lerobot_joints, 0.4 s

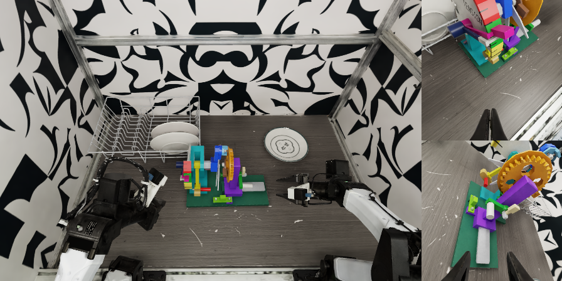R joints -6 74 38 -28 -67 -100, 257 -175 157, 27 89 -36, 80 0 59, 41. L joints -11 38 52 -61 20 16, 172 207 227, 52 -48 -70, -61 -79 9, 0. Camera -125 73 887, 63 -2 -78, -1 -100 1
{"right_j1.pos": -5.6, "right_j2.pos": 73.6, "right_j3.pos": 38.2, "right_j4.pos": -27.9, "right_j5.pos": -67.0, "right_j6.pos": -100.4, "right_grip.pos": 46, "left_j1.pos": -10.8, "left_j2.pos": 38.0, "left_j3.pos": 52.0, "left_j4.pos": -61.4, "left_j5.pos": 20.4, "left_j6.pos": 15.9, "left_grip.pos": 0}

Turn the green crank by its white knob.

{"right_j1.pos": -5.3, "right_j2.pos": 73.6, "right_j3.pos": 37.7, "right_j4.pos": -30.5, "right_j5.pos": -68.7, "right_j6.pos": -100.8, "right_grip.pos": 46, "left_j1.pos": -10.8, "left_j2.pos": 38.0, "left_j3.pos": 52.0, "left_j4.pos": -61.4, "left_j5.pos": 20.4, "left_j6.pos": 15.9, "left_grip.pos": 0}
